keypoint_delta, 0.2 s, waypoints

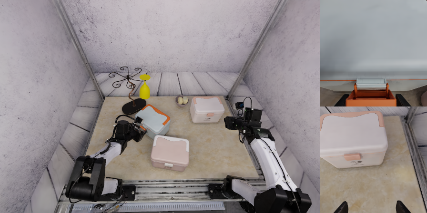R 421 655 456, 4 65 76, 100 0 -5, 58. L -113 778 462, 53 53 66, 78 -1 -63, 51. Camera 900, 1 76 65, 100 -1 0

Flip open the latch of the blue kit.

R500500500496500500504500500 L500500501495500506504499497
